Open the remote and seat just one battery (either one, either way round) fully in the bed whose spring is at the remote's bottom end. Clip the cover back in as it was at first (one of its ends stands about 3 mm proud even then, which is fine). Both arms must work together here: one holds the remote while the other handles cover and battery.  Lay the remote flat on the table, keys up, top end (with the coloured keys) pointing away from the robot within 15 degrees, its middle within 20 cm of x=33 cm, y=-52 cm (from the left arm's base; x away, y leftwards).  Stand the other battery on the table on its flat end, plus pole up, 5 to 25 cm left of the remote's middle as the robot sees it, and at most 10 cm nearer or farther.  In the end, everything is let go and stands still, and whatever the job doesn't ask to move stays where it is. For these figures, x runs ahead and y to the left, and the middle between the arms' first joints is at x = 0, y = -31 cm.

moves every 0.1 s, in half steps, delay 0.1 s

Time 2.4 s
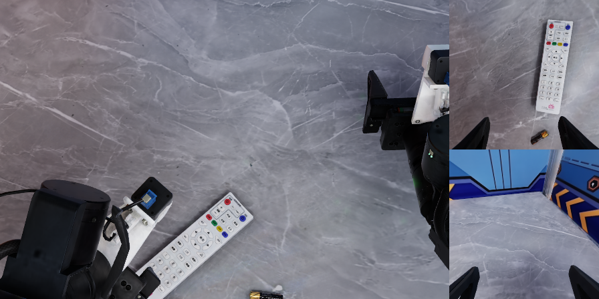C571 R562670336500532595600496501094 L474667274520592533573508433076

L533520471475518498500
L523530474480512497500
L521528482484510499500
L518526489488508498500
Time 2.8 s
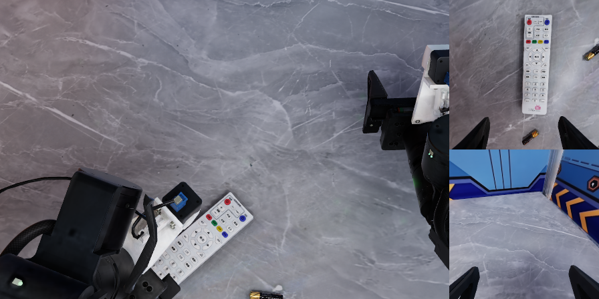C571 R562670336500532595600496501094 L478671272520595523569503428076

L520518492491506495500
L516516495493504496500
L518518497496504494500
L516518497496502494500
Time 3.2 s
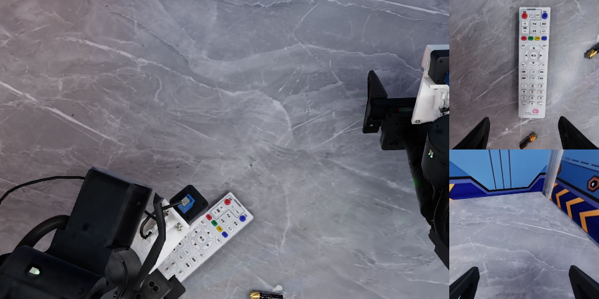C571 R562670336500532595600496501094 L479674272520596521569502427076

L516520495493502496500
L515526492493502496500
L512524489491502495500
L510516489493502496500
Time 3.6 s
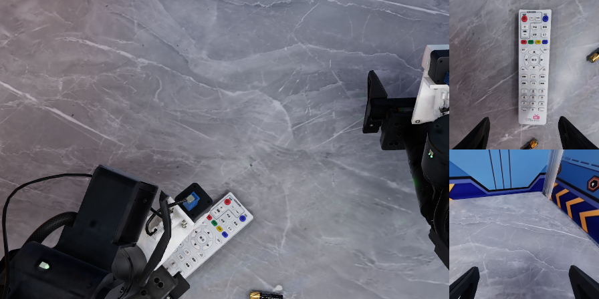C571 R562670336500532595600496501094 L480675273520596521568502427076

L509512486493500496500
L507512485493500496500
L508512484492500497500
L508512484491502497500
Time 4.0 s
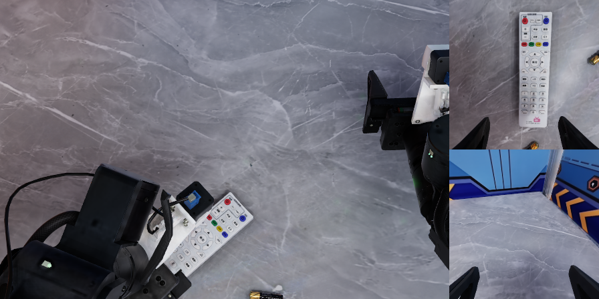C571 R562670336500532595600496501094 L480676273521595522569502427076

L507510485492502497500
L504510489492500497500
L499506489
L499504491
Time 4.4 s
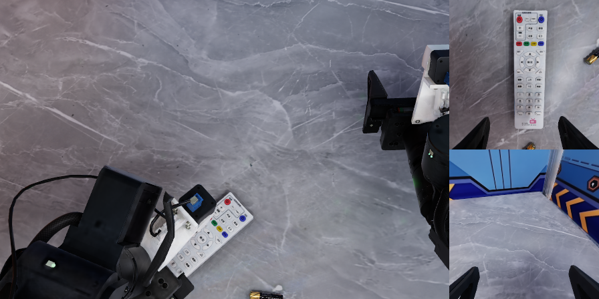C571 R562670336500532595600496501094 L481677272522596519568499427076

L498502493
L497502495
hold
hold
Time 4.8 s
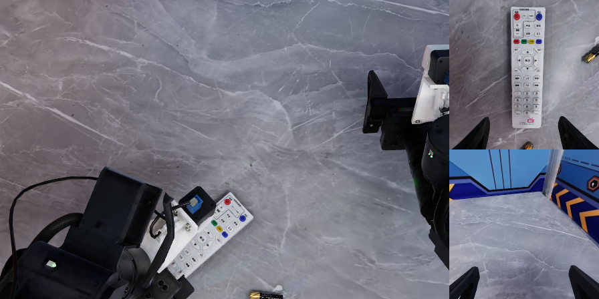C571 R562670336500532595600496501094 L481677272522596518568498427076

hold
hold
R494500498494504504478 L505516504
R487500496490506511478 L509532505
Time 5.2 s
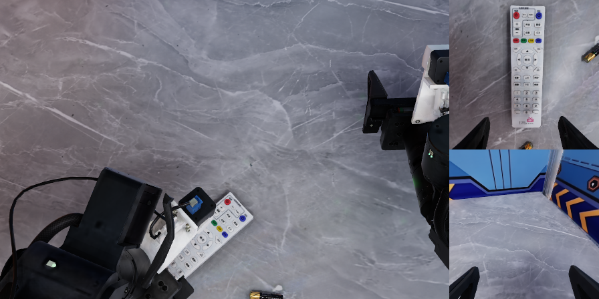C571 R562671336500533594600496501085 L481677271522596518568498427076

R477496492480512521488 L516550510502502501500
R465482492477518530500 L522560516
R461480489471524537500 L523554525507502498500
R466492482464526539500 L523546531509500497500
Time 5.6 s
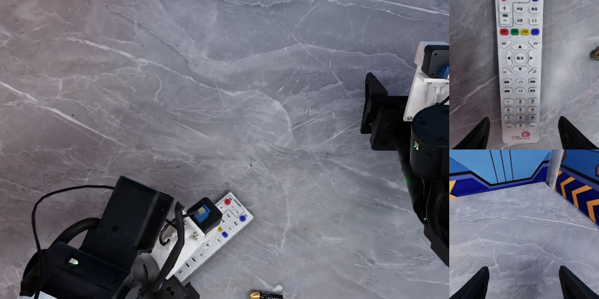C571 R556669335498542591600508498073 L483687270521597513567495426076

R473504474458526537500 L517528531512500496500
R474508470456526536500 L514516528512500496500
R469502466456522538500 L511504523511500497500
R463496466457518540500 L510500520509500499500
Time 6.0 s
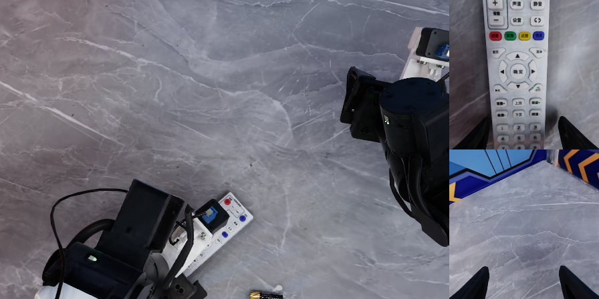C571 R551669333498558581596524484073 L484692272522596515567496426076

R457494465456516542500 L507498517507500498460
R453492463458514543500 L504498514506500500460
R449488462458510545500 L503496516506498500460
R446488461456508544500 L501496515506498500460
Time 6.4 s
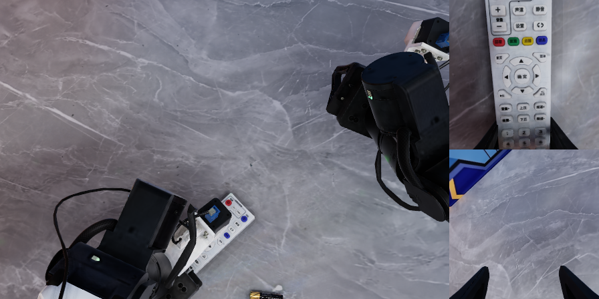C571 R544667329490571570587540472073 L485692272522596515567496426049

R443486462456506544500 L502496513506498500460
R441486461456504544500 L502496513506500500460
R440488459454502542500 L500482513
R440488459453500541500 L499468508
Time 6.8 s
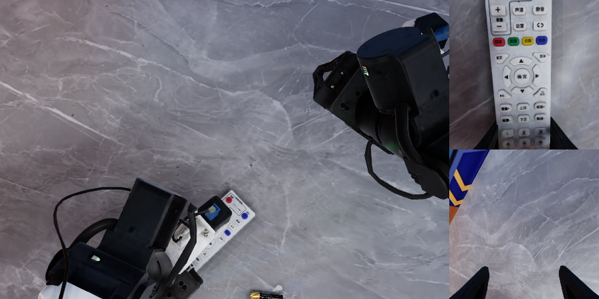C571 R535664325475578557576552462073 L485692273522596517568497426049

R437482460454496542500 L498442506504500499490
R436476459454494544500 L496418507508500496490
R434472457454492544500 L487410506518500489490
R432468458454490542500 L479410506528500484490
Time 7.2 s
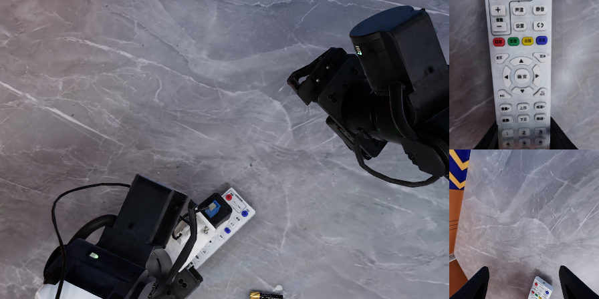C571 R525661320457581540566559453073 L485687273523596519568498426048

R432466458455488540500 L469426504537502477490
R432464458455486540500 L463446504542502474490
R430462456453482539500 L465454509548504470490
R429458453454480537500 L475446519553506467490
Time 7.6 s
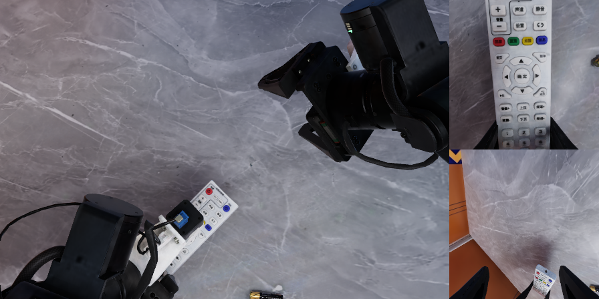C571 R514656315440577522557560445073 L478681271530590533570503429048

R427456452453478535500 L480434529560508465490
R426454450451474532500 L484428535563510464490
R425454447450472530500 L484426535565510465490
R423454440449468527500 L485424533566512465490
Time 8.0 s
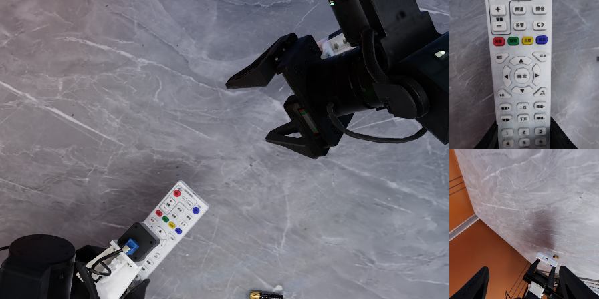C571 R504650312427569502553558438073 L471678272540576551573507432048

R423456434446466522500 L484420530568512468490
R425454433445464520500 L484416528570512468490
R427456434445464513500 L484410528572512467490
R431460430442464510500 L483408526574512468490
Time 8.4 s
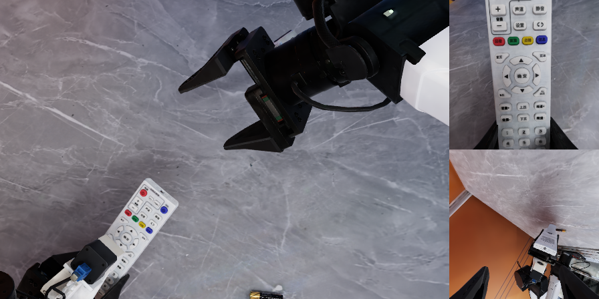C571 R491644306422559477557550435073 L465676273549557566575511435048

R436462428442462504500 L482404523573512470490
R443466426443462500500 L484406522570512473490
R467474436454472499500 L494414517558512479490
R480482432461478496500 L500418513549512485490
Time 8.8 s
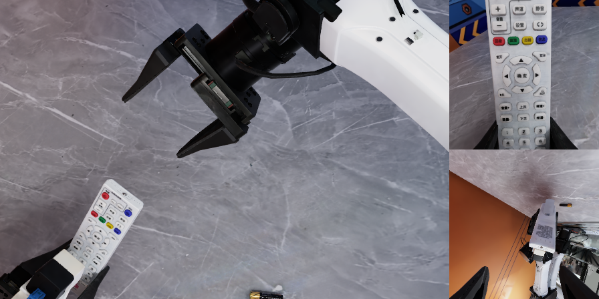C571 R478640301427550454567539437073 L461672275554534577578515439048

R489484431465482492500 L503424509543512491490
R484480442472484495500 L501438504536510493490
R485488444476486496500 L502454501527508496490
R492496449479490493500 L504462499520508498490
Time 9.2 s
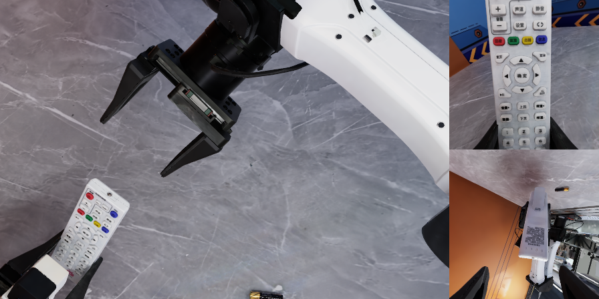C571 R476639294432548445572532438073 L460666277557522579577519439048

R496498454483494494500 L504464499517506499490
R496498461485496495500 L503470499515506499490
R496498461487496496500 L502470501515504499490
R498490468489496496500 L500476500513504500490
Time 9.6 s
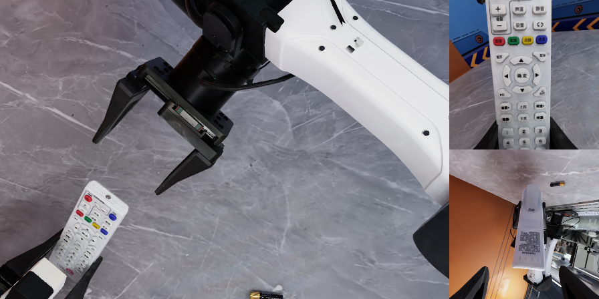C571 R475641290434548442574527439073 L461664277558518579576521439048

R500486468491498497500 L501486498506502500490
R500484468492498497500 L501494498
R499484470492498497500
R503480473494498500500
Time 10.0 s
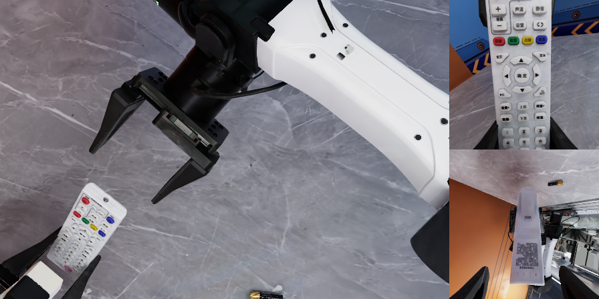C571 R474642289435548441575525438073 L461662277559516579576523439048

R506476477
R507476479
R509474480
R509472480
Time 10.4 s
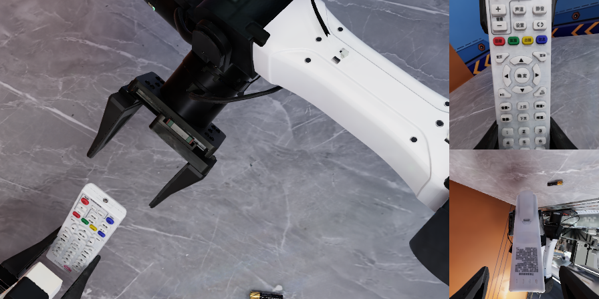C571 R473642288435548441575525438073 L461661277559515579576524439048

R507474479
R506482483 L500504500
R504492487494498498500 L500504500
R502500494494498498500 L500504500
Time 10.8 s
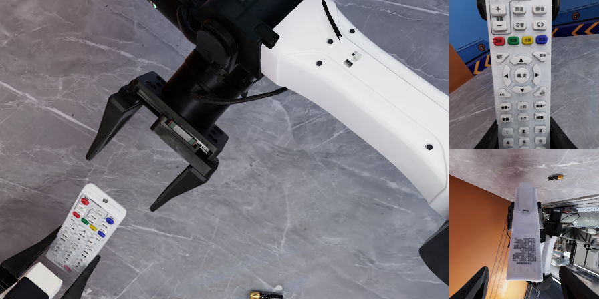C571 R474639286435547440575525439073 L461661277559515579576524439048

L500504500
R497504501
R496504505
R496504505
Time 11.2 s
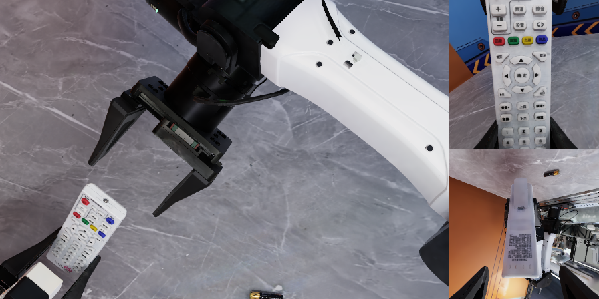C571 R475638285436546439575523438073 L461662277559516579576523439048

R496504505
R496506505
R496508505
R497510503
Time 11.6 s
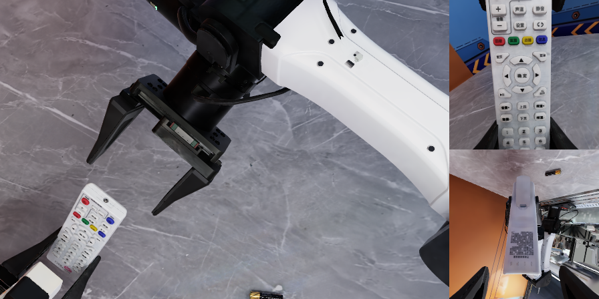C571 R474637285436546439575525439073 L461662277559516579576523439048

R499510504
R499508502
R499504502
hold
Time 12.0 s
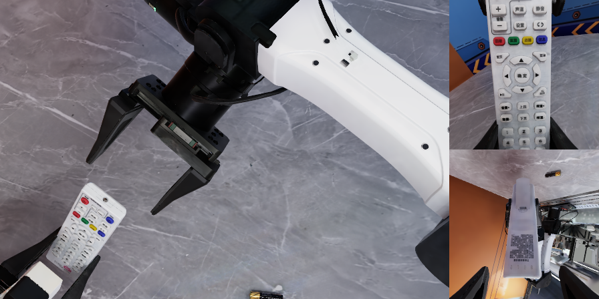C571 R474639285436546439575524439073 L461662277559516579576523439048

hold
R492490491501500498500
R485478482502498494500
R477486475
R473502468500500494500
R477522469499502491500
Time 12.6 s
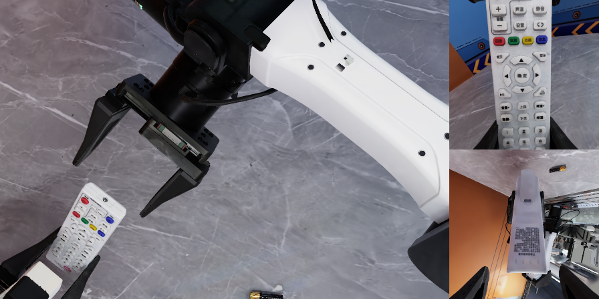C571 R471636282437546438577525441073 L461662277559516579576523439048

R477526475500504494500
R482506485505504497500
R486494491508504501500
R495484496509504503500
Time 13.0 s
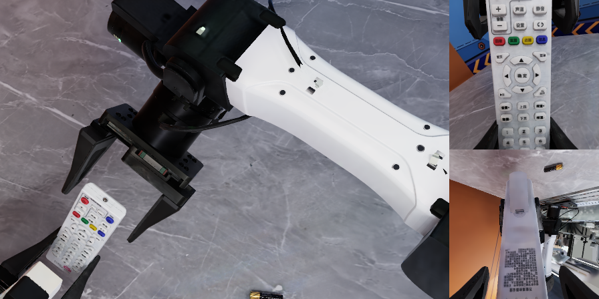C571 R468642278439546436578520440073 L461662277559516579576523439048

R501484498510504501500
R504484499508504501460
R504478499510504501460
R505478497508504501460
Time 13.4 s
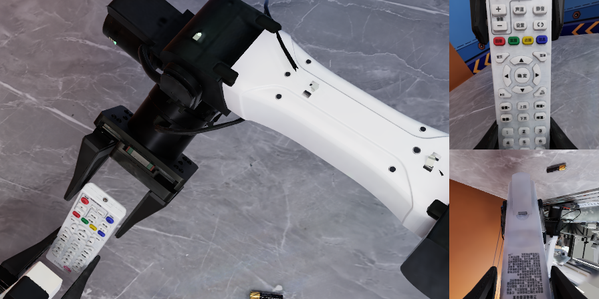C571 R466643279438546436577520440048 L461662277559516579576523439048

R505478497510504501460
R505478497510502501460
R504482499508502501460
R504488501 L500508500497500501528
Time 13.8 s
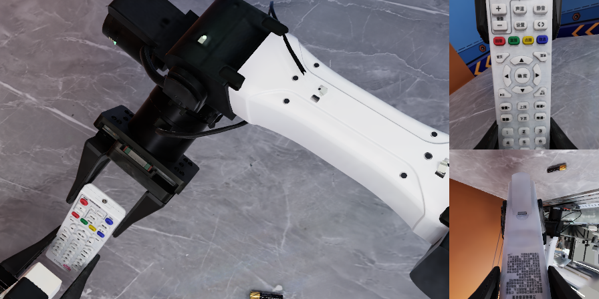C571 R467641278438548438577522440048 L461660277559514580576525440048

R503494503 L501512498496500501528
R503494503 L501514498494500500525
L500510500
L498506499
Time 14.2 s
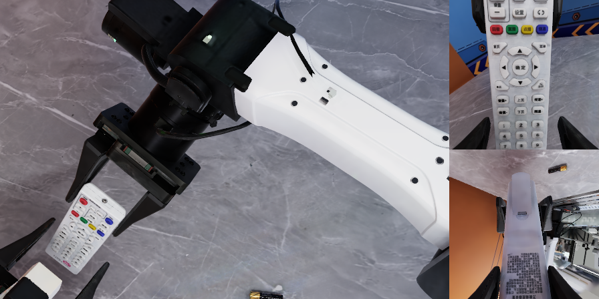C571 R467640278437549440576524440048 L461661277559515579576523439075

hold
hold
R503506499504496501490 L488498485
R507510498511494504490 L475494468
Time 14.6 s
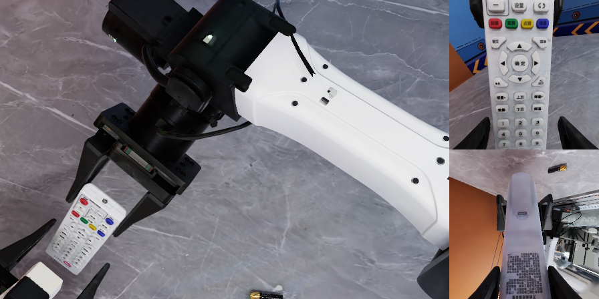C571 R467640278438549439577523440048 L461662277559516579576523439075

R513518498527488507490 L462490449499498497460
R519524500542482508490 L461480439497498497460
R523526501551480511490 L483486456486492491478
R523526501558476511490 L503500478475484485500
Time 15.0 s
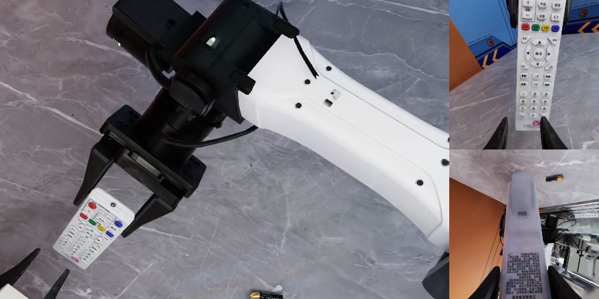C571 R469642278439554442579530446048 L453660271553516583580523445036

R522530497559476511490 L513518498463476479500
R517532499563474513490 L508528509455464477500
R515536501563474513490 L496522518453456476500
R511534506564474515490 L489510526457450477500
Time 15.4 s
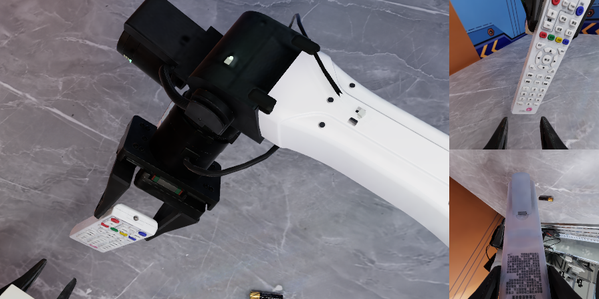C571 R475646277444567452583545466048 L457662269546527584586508450036

R509534509564474515490 L484500530461448478500
R507534511564474515490 L482498530463446479500
R506534515564474515490 L482496528463446479500
R504534514566472516490 L482494528465446480500
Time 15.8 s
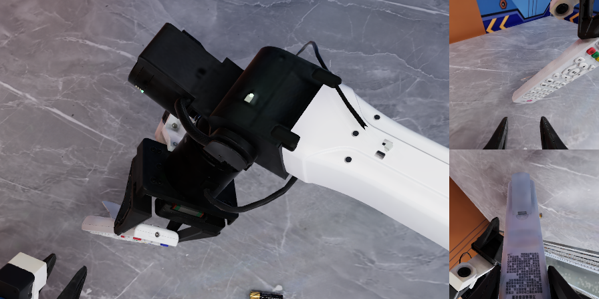C571 R479652276446576463583554489048 L458664272532541585595492469036

R503534516566472516490 L485492527465446480500
R501532517566472516490 L485498525463444479500
R498530518568474518490 L487500521465446480500
R497530520568474518490 L487498521465446480500
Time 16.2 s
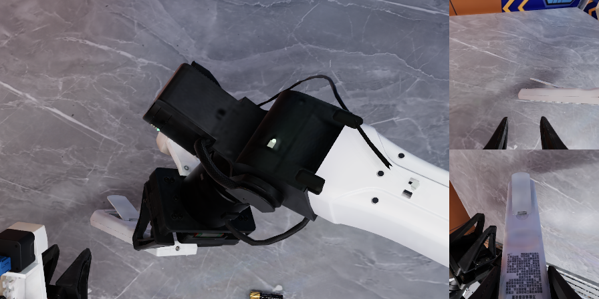C571 R483657275447581475582557511048 L458664275519553582598482489036

R495530521568474518490 L488498517465446480500
R492526523568474518490 L490496518465446480500
R490526524570474519490 L493496515467448480500
R492526525569474521490 L494500513465448480500
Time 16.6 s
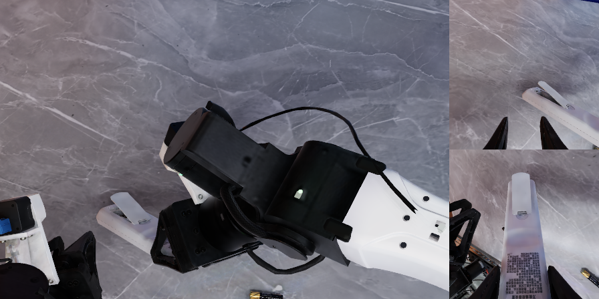C571 R487665274446584491575553539048 L459664280506568573595473518036

R489524526569474521490 L495502509464448482500
R489522526569474521490 L496502507464450482500
R487520527568474523490 L497502503464450482500
R487520527570474523490 L497502501463450484500
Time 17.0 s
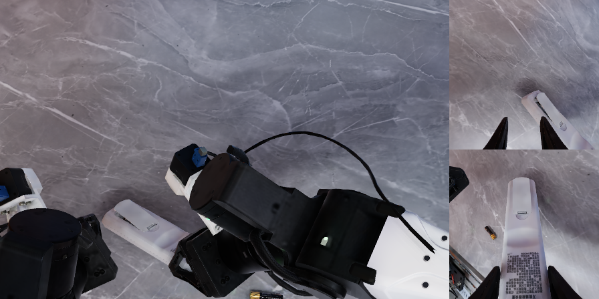C571 R491672273443582503566543561048 L459665283498580560586471542036

R487518527570474523490 L498502499461450483500
R485514527570474525490 L499504497461452485500
R483512526569474527490 L499504496459452484500
R482508528571476528490 L501506492458452482500
